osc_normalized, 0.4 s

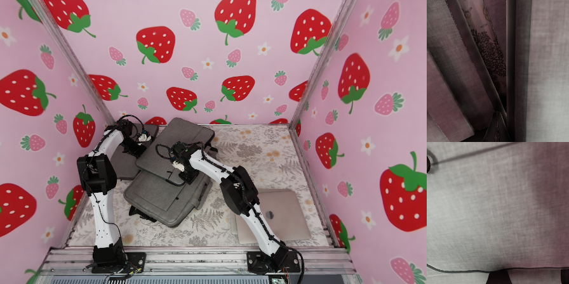R 345 41 58, 10 13 -99, 82 -57 1, 0. L 496 318 44, 13 -20 -97, -45 -89 12, 0. Camera -92 -88 879, 63 1 -78, 0 -100 -2

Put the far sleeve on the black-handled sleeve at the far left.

[-0.045, 0.026, 0.000, -0.001, 0.003, 0.000, 1.00, -0.048, 0.023, 0.003, 0.002, -0.003, 0.003, 1.00]
